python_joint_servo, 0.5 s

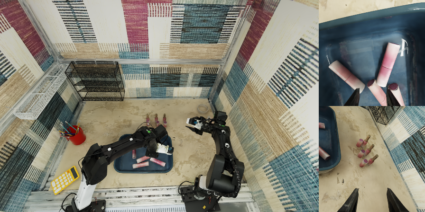R joints -26 76 55 -33 -59 -86, 336 -307 206, 64 64 -43, 75 -41 51, 44. L joints -59 122 105 -64 4 50, 224 -86 87, 1 -17 -99, -95 32 -7, 40. Camera -116 -48 911, 65 -10 -75, -14 -99 2
right.servo_j([-0.446, 1.335, 0.958, -0.574, -1.035, -1.496])
right.gripper.move(0.044)
left.servo_j([-1.034, 2.126, 1.830, -1.113, 0.062, 0.872])
left.gripper.move(0.040)

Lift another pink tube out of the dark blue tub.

left.servo_j([-1.065, 2.164, 1.879, -1.217, 0.077, 1.020])
left.gripper.move(0.041)
